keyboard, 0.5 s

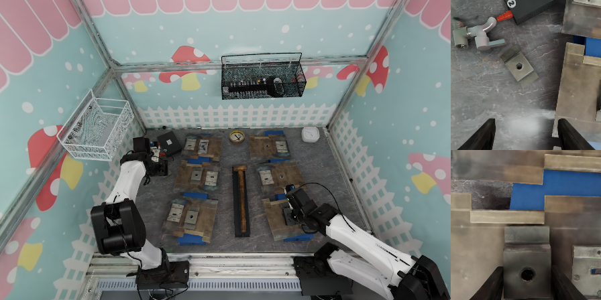R 254 835 295, -8 91 40, 98 -1 19, 47. L -320 766 471, -1 91 41, 100 0 4, 67. Camera 906, -2 80 61, 100 2 0

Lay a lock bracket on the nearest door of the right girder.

R> z19
